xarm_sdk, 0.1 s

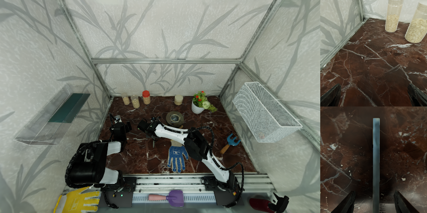R 320 107 22, 40 -1 -92, -2 -100 1, 57. L 369 361 83, 83 34 -44, 37 -93 -3, 94. Camera -50 61 798, 64 0 -77, -1 -100 0
right.set_servo_cartesian([319.9, 106.7, 22.2, 179.4, -23.5, -0.6])
right.set_gripper_position(514)
left.set_servo_cartesian([368.6, 360.6, 83.0, -176.0, -63.9, 18.1])
left.set_gripper_position(850)

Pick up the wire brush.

right.set_servo_cartesian([318.5, 107.4, 21.8, 179.6, -23.2, -0.6])
right.set_gripper_position(469)
left.set_gripper_position(819)
